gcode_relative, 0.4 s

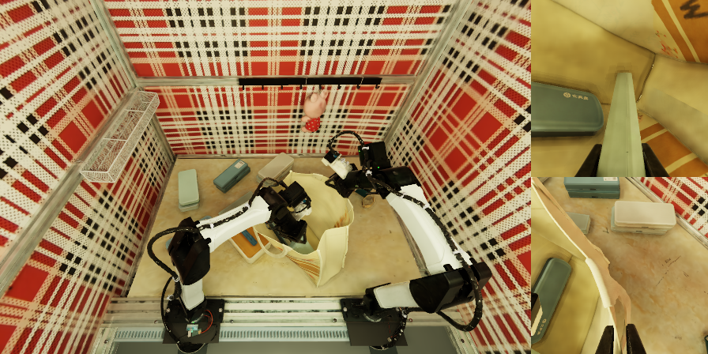R 346 -166 293, 50 48 -72, 74 -66 8, 9. L 192 -61 165, -18 -48 -86, -54 -68 49, 26. Camera -118 57 886, 63 0 -77, 0 -100 -1

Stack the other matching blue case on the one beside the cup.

T1 G91 G1 X0.0 Y0.0 Z0.0 A0.0 B0.0 C0.0 S0.0
T2 G91 G1 X13.3 Y26.0 Z70.3 A-7.5 B-0.6 C5.6 S0.0
